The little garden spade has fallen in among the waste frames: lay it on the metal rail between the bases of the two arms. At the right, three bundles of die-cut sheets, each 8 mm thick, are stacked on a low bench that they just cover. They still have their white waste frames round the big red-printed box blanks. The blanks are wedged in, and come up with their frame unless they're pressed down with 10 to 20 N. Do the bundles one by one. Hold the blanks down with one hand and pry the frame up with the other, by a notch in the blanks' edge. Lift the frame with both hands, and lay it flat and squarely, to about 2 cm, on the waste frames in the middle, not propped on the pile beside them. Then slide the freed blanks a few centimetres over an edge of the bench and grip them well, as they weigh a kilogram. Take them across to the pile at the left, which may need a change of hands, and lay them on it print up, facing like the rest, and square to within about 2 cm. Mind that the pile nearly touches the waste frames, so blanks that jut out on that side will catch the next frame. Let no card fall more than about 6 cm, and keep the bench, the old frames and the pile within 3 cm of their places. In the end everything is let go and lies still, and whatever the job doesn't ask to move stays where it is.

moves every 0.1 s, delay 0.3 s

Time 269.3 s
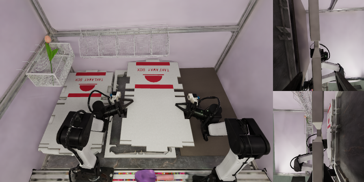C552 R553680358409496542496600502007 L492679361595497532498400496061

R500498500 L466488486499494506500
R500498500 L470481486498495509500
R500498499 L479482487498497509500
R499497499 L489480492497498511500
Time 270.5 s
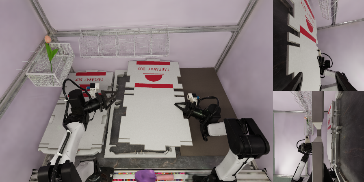C552 R551680359410496544496600502007 L471655359582517554526404491061

R466489504507501501493 L483510510504499521500
R468490508507502501493 L482505509506500521500
R467492510506503502493 L481504508506501521500
R470495512505503502493 L483503507505502519500
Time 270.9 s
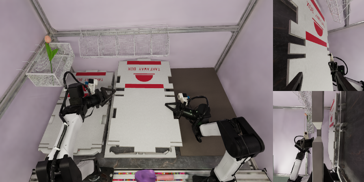C552 R536677357409494540495600504007 L466658365574535558548413491061

R466496511505503502493 L482503507505503520500
R463495509505502502493 L481504506504504521500
R467494507506501502493 L483503504504504519500
R463490507507501503493 L482503503503505520500
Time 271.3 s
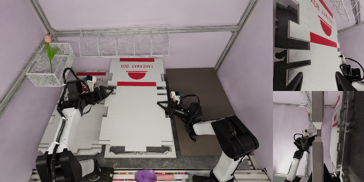C552 R525675358409491540493600507007 L461660369566545560564424487061

R461486506509500504493 L481504501503506521500
R466484506510500504493 L483503501502506519500
R464481504511500505493 L482504499501507519500
R462480502511500505493 L481505498500509520500
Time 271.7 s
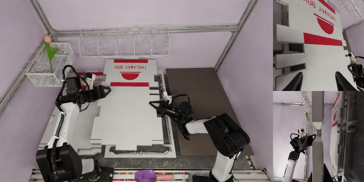C552 R516677360409493540494600505007 L457662371559553560575436483061

R465479503511500506493 L483503497500508518500
R462479502511500506493 L483503496499509519500
R460478501511500507493 L483504493498510519500
R465477500512500507493 L484502494498510517500
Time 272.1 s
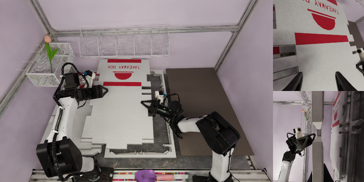C552 R504677361409493540494600505007 L451664373552562559584451478061

R462475500512500508493 L482502492497511517500
R461473499512499508493 L482502490497512518500
R465471500512500509493 L484500490497511516500
R462469499513499510493 L484501488496513516500
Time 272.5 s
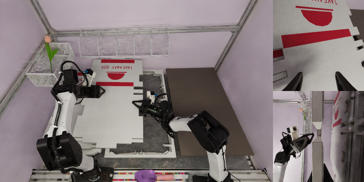C552 R491679362409493540494600504007 L446665374543572555590469470061

R460467497513499510493 L484502487494514516500
R464466498513499511493 L485502488494513514500
R463466496513499511493 L485505486493514514500
R462466496513498512493 L484507483493515515500
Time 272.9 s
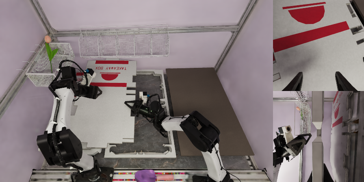C552 R479680364409494541495600504007 L440666374536579550591484461061

R469465496513498512493 L487505485494513512500
R473470496513498512493 L489505485494511510500
R479474494513498512493 L492503487495510507500
R481473496513498512493 L494501488495508506500
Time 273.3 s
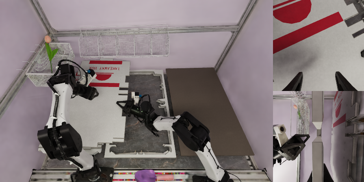C552 R468681364409493541494600504007 L436667373530585543587494452061

R485474495513498512493 L496499490496506503500
R488471494514498512493 L498498491497504501500
R489466493514498513493 L500497492497502500500
R490462492515497514493 L500497493497501499500
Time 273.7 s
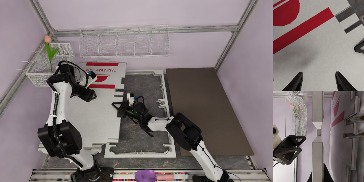C552 R460687365409494542495600503007 L433669371525589538583501444061

R490458492515497515493 L501497493497501499500
R492454491516496515493 L501497493
R492453490516496515493 L501497494
R491453489516496515493 L501498495
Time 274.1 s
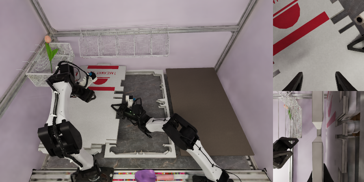C552 R458693366410497543497600501007 L432670371524590537582502442061

R490455490516496515493 L502499497
R492454489516496515493
R494453489516496515493
R495452489516496515493
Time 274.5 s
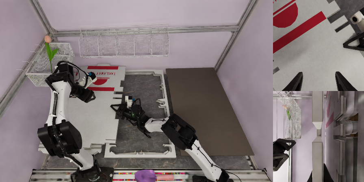C552 R457694367410497544497600501007 L432669369524591535581501442061

R496450489516496515493
R496449489516496515493
R496449489516496515493
R496450489516496515493
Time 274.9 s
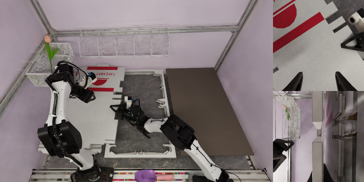C552 R456695366410497543497600501007 L432669369524591534581500442061

R498453490515496515493
R501458491513497514493
R504463492512498513493
R506467494511499513493
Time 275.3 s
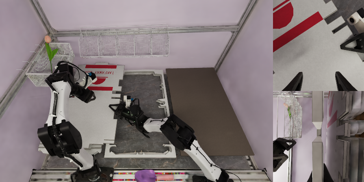C552 R455692366410494543496600504007 L433669369525591534581500441061

R507467496510500513493
R507467497510501513493
R507467498510501513493
R507467498510501513493
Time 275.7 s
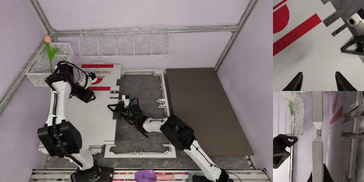C552 R453691365408493539495600506007 L433669369525591534581500441061

R507470497510501513493
R507473497509501512493
R506480497508501510493
R506486497506501509493
R505493496505501507493
R505500496503501505493
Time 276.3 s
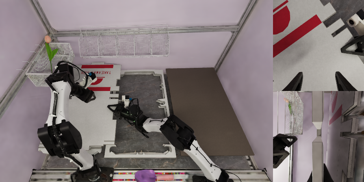C552 R453691364408493539495600505007 L433669369525591534581500441061

R504506496502501504493
R504510495501501503493
R503512495501501503493
R502510494501500503493
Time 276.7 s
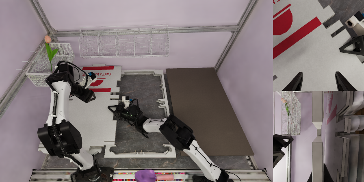C552 R453695365408496539497600504007 L432669369525590534581500441061

R502502494502500504493
R502504494501500503493
R501508494
R501510494500500502493
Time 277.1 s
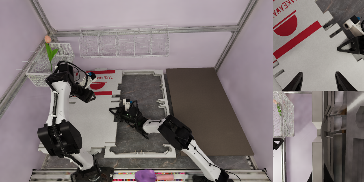C552 R454701365408501540502600500007 L432669369525590534581500441061

R501513494499500501493
R501515494
R501518494498500500493
R501521494
R501520494
R501520494498499499523
R501519494498499499523
R501521494497499498518
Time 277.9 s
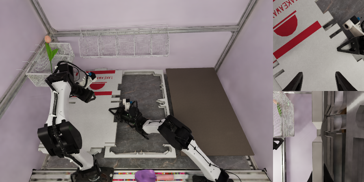C552 R453702364409501540501600500007 L432669369525590534581500441061

R501527495495499496500
R501531495494499495500
R501531495494499495500
R501530495494499495500
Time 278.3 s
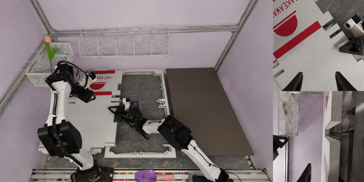C552 R453699364409496540497600504030 L432669369525590534581500441061

R501526495494499495500
R501519496495500496500
R501517496496499496500
R501517496496499496500
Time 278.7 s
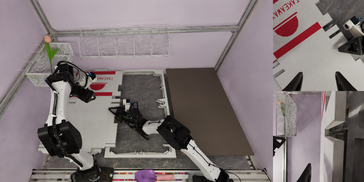C552 R453702364409497541498600503030 L432669369525590534581500441061

R501517496496499496500
R501517497496499496500
R501516497496499496500
R500516498496499495500
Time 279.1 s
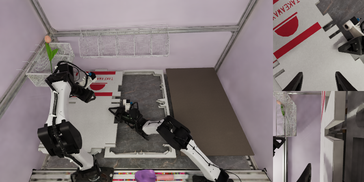C552 R454702364409497541497600502030 L432669369525590534581500441061

R500516499496500495500
R501515501496500495500
R502515503497501495500
R503514504497501495500
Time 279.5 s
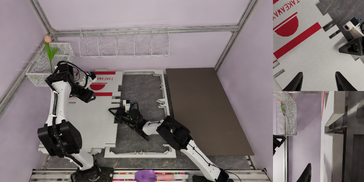C552 R453702363408496540497600502030 L432669369525590534581500441061

R503512504497502496500
R503509504498502497500
R503505504
R502501504
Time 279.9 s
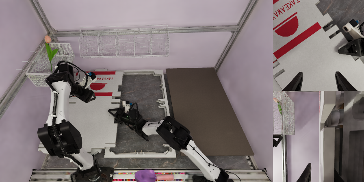C552 R453704362408499539499600500030 L432669369525591534581500441061

R501500502
R501499502
R501499502
R501499501
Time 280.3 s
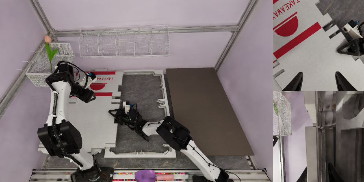C552 R453706362408502539501600498030 L432669369525591534581500441061

hold
R505499498 L501501501500502500493
R510499497 L502502501500505500493
R521497491 L504504502500510501489
R530493487 L507506503500515501492
R538492485 L509506504499519501488
R541492486 L511504504500521501492
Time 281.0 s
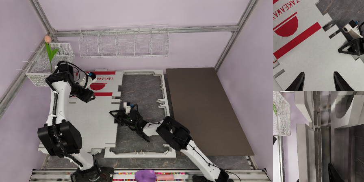C552 R455708361408502540502600498030 L433669369525591534580500440053

R529491491 L510499502501517500500
R526483491 L511499501501517500500
R527474490502498502500 L512500501501518500500
R523468490503497503500 L511500502500516500500
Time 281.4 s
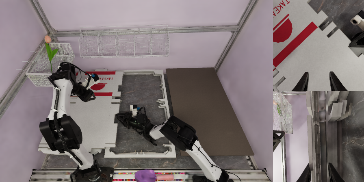C552 R466708356409503541502600497031 L434673371529592528570500429040

R520449494505498505500 L515505503500516500500
R518442494506498506500 L518508504500516500500
R522442492505497504500 L522510506500518500500
R527448497504499500500 L527515510500519500500
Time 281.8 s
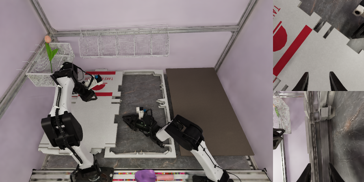C552 R476708353409508542506600494031 L436674372532592524559501419040

R531457503503500496500 L530519514500521500500
R528470505502501494500 L528516514501518500500
R529483511502502490500 L527515515502518500500
R531493515502503486500 L526515515503518500500
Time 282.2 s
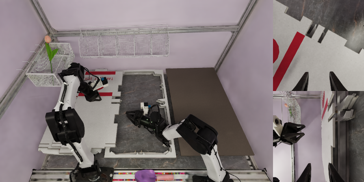C552 R483692353410503543503600498031 L443680374534592516545499411040

R532499517501504484500 L526514515503518500500
R535498519502505483500 L527517515502518500500
R535498519502504482500 L527518515502518500500
R533498519502504482500 L526517515502517500500
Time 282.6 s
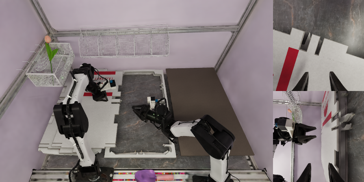C552 R492686357412508547509600501031 L450686377536593510530498405040

R534495522503505482500 L523517513501515500500
R533490524504505483500 L519516511501513500500
R533487524504505484500 L515515509501512500500
R535486525505505484500 L510511506501509500500
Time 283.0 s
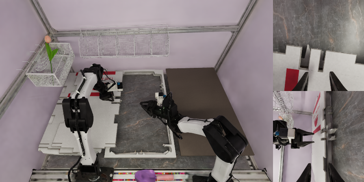C552 R505687365419524554529596499031 L460694382537593503511499401040

R534487524505506484500 L507507504501506500500
R530487521504505485500 L504504503501504500500
R524487516504504488500 L503503502
R520485513504503490500 L502503501
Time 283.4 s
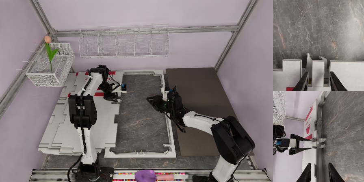C552 R516687373428535559544590499031 L464699384537593499501499400040

R517484511504503492500 L502503500
R515482511504502493500 L502503499
R512480511505502495500 L502503498
R510480510505502496500 L502504498
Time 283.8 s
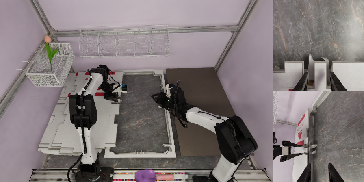C552 R524688378436544563555583498031 L464699385537593501499501400040

R509480509504502497500 L502503498
R509480508504502498500 L501501499
R509480509504502498500
R508480509504502498500 L499498499
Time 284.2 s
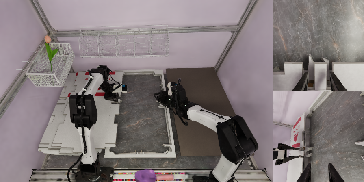C552 R527689380440547565560580497031 L465700385537593500499501400040

R505480507504501499500 L500498499
R503480506504500500500 L500498499
R502481504504500501500
R501481504504500501500
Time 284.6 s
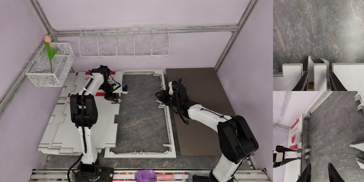C552 R529689382443549566563578496031 L465701385537593499498500400040

R500481504504500501500
R501481504504500501500
R501482504504500501500
R501485502503500501500
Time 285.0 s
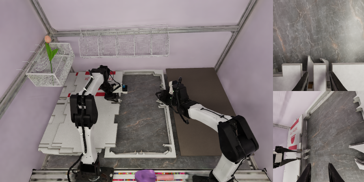C552 R530688382443550566564577497031 L465701385537593499498500400040

R500492501
R499498500
R499502499
R499503499
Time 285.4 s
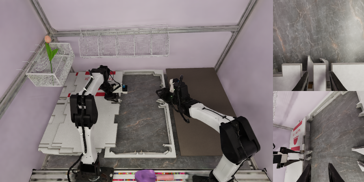C552 R530684383443547567563578499031 L465701385537593499498500400040

R499502500
hold
hold
hold
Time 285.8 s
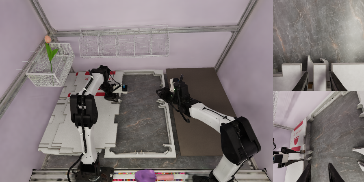C552 R530683383443547568563578500031 L465701385537593499498500400040

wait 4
R500502500
R500502500
R500502500
hold
R500502500
R500502500 L500502501
R500502500 L500505502
L500507502
L500510502
L500513502
L499513500
L499512499
L499510499
L499509499
L499509499
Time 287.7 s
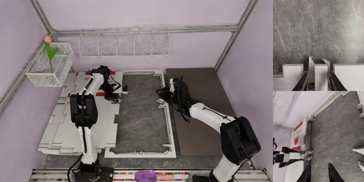C552 R530683383443547568563578500030 L465701386537593500498501400040

L499508499
L499506500
L499505500
L499505499
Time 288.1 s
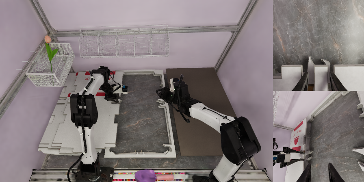C552 R530683383443547568563578500030 L465702385537593500498501400040

L500504499
L500503499
hold
hold
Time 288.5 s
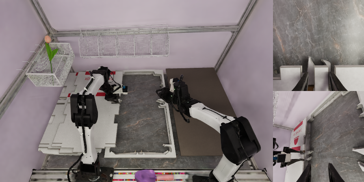C552 R530683383443547568563578500030 L465703385537593500498501400040

hold
L500499500500500500461
L500499500500500500461
L500499502501500500475
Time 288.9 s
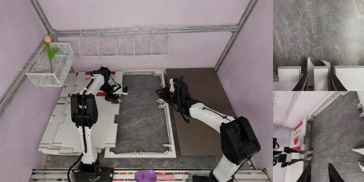C552 R530683383443547568563578500030 L465704385537593499498500400040

L500499503501500500474
L500499503501500500474
L498497503502500500490
L495495504
L489491505504499501490
L483487505505499501490
L473487505505499502490
L464487504505499502490
L454488503505499503490
L449488502505500504490
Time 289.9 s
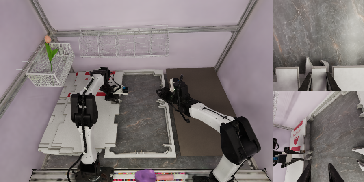C552 R530683383443547568563578500030 L465704385537593498498499400027

L450489499504501505490
L456489498504502505490
L465489498504503505490
L470489498503503505490
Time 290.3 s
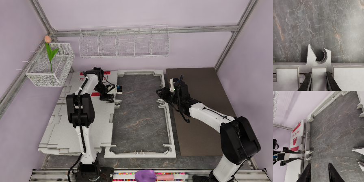C552 R530683383443547568563578500030 L455704386538593500501500400027

L473490498503502505490
L473490499503502505490
L475490500503501505490
L481492499502502504490
